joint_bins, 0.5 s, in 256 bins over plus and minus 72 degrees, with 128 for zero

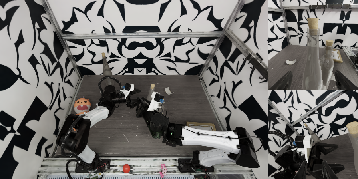R joints 73 76 57 17 52 35, 244 23 344, 94 35 -1, 29 -79 -54, 26. L joints -19 92 50 43 59 -1, 330 21 256, 16 -99 -2, -99 -16 2, 72. Camera -129 54 887, 63 0 -78, 0 -100 -1

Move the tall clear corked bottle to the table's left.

128 128 128 128 128 128 74 114 139 141 127 112 127 203
